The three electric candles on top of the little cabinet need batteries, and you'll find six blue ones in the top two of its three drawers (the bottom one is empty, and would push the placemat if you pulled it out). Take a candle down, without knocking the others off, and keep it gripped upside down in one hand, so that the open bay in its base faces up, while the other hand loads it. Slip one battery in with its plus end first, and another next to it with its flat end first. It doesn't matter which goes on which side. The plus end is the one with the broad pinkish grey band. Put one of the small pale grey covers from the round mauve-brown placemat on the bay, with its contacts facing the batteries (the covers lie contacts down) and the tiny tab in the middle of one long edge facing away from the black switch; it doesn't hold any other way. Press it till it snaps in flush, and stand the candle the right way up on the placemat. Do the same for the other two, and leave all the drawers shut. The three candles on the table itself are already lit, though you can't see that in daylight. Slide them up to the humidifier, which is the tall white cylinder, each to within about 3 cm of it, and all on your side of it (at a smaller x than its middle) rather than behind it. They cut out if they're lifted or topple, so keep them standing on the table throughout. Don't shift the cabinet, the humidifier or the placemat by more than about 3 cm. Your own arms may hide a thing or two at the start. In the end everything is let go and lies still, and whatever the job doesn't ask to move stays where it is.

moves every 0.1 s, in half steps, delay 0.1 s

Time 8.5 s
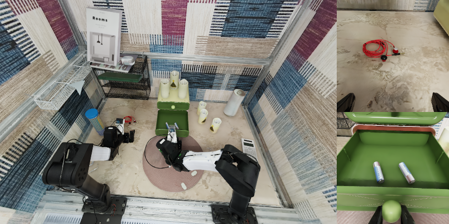C549 R508676362505537593600499495024 L437689379515549586599496485092

R506494503
R504494504
R504496504
R504494504
R504496502
R502496502
R502496502
R502496502
R500496500
R500496500
R502496502
R502496502
R502496502
R500496500
R502496502502500500524 L499504490492500501492
R502496502502500500524 L500510480484500502492
R500502500500500500514 L504470483486500503495
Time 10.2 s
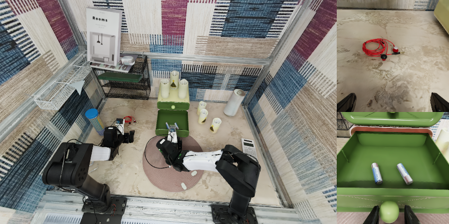C549 R509675363507536593600499493040 L437690378515551585599496485087

R496514496496498498500 L509426491494502503500
R490510485496494500500 L525370510506506501500
R483504474496492502500 L542344518512510501500
R498500460496490504500 L564350518512514501500
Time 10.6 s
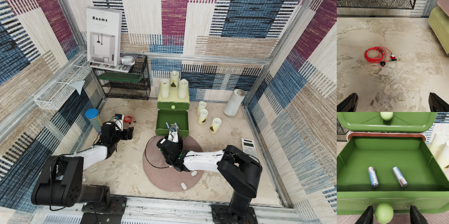C549 R511673362509534594600498491047 L439675378516549586599496483085

R507498451497486506500 L574362515510516501500
R556512452497490506500 L588380517508520501500
R591520461497494508500 L595382521508520501500
R621536488499504510500 L605386530512522499500
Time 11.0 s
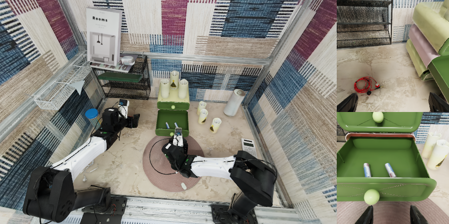C549 R518671355508533594600500492047 L453650383527539588596498472085

R632544515499512510500 L614396537512522499500
R629558543499520510500 L619416542512520499500
R618568558499522508500 L619426544514518497500
R608576572497522506500 L603446544514512497500
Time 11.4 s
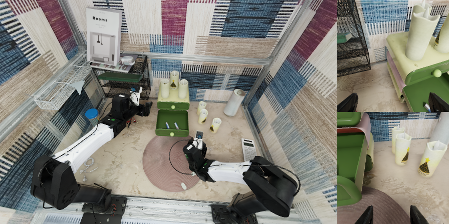C549 R546677356524532592597501474047 L473632389540530586591499458085

R602590578492522503500 L585460544514508497500
R580586574492516503500 L556474539512502497500
R560572574494510505500 L538482534512500497500
R527546568499502508500 L522482524510498497500
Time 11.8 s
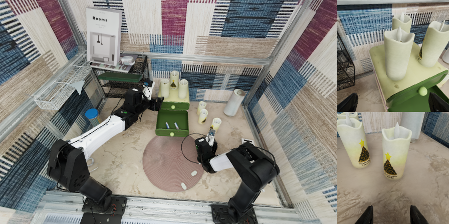C549 R568689364544534583589497455047 L487629395545528585588500453085

R508532560501496508500 L516480519510498497500
R492528543501492508500 L511476513510500497500
R487530531497490506500 L509474509510500495500
R480530522495488507500 L507476507508500497500
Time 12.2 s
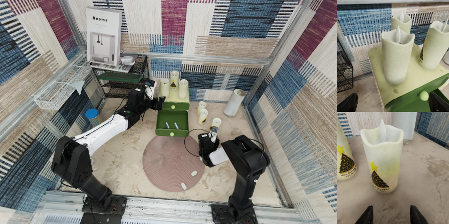C549 R575693372551533580585498447047 L489630397545527585588500453085

R482526518495486507500 L507478507508500497500
R480528516495486507500 L507480507506500497500
R478528516495486507500 L507480507506500497500
R478528516494486505500 L505482506
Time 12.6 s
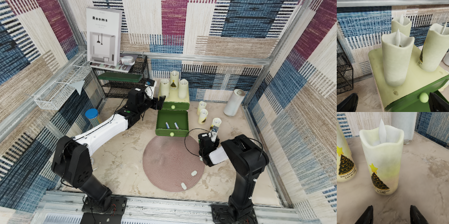C549 R576693373551533580585499447047 L489629398545526585588500453085

R477530514494486505500 L504488502
R481524512494488505500 L502496500
R485514510496490504500
R489502509500494504500
